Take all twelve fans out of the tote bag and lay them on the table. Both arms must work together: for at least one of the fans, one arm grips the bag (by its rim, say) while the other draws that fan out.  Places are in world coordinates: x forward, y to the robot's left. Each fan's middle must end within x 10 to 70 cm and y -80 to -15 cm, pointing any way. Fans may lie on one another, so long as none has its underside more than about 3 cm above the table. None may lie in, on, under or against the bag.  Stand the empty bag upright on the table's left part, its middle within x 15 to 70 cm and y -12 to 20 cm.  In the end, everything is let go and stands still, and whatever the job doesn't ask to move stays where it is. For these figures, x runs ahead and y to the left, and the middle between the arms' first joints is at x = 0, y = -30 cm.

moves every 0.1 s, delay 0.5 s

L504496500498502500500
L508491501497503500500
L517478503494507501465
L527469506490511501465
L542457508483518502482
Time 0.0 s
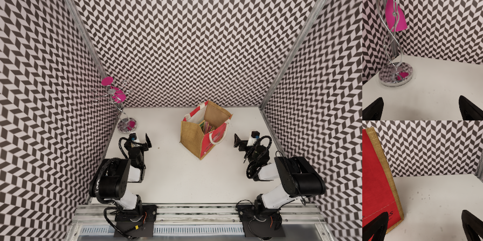C551 R591686379493508599600505507095 L435685377479508597598495521094

L551457507475522504500
L557466505468525506500
L558479501463525507500
L560496500461526509500
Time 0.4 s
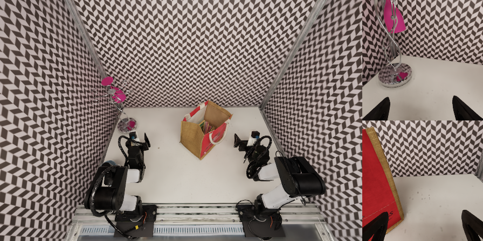C551 R591686379493508599600505507095 L438677377483509598598495517061

L561503501463526509500
L565513504466526509500
L567516506469526509500
L569518508473526509500
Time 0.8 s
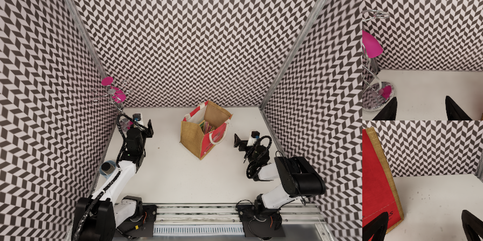C551 R591686379493508599600505507095 L454650382504520598600498496060

L569516511476526508500
L571515512477527507500
L573513513478528507500
L564513508480525506500
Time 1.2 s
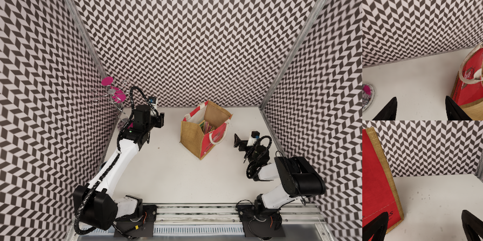C551 R591686379493508599600505507095 L474646388526548584596500471060

L553514502482522506500
L534515493484517505500
L522513490487513505500
L510514485489509504500
